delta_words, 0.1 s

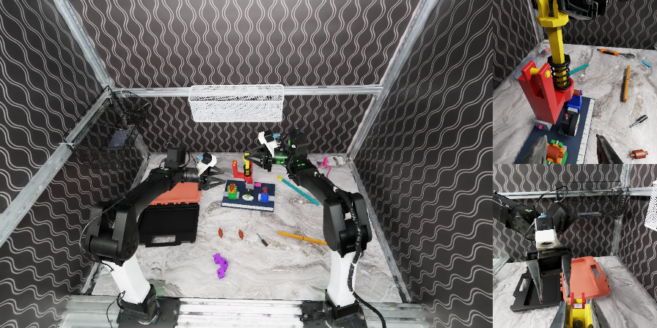R -7 567 539, -99 1 10, 10 2 99, 20. L -115 651 504, 94 32 15, 16 0 -99, 46. Camera 870, -2 75 66, 100 3 0

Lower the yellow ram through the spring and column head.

R down 15 tipnear 2 close 20 L right 0 open 1
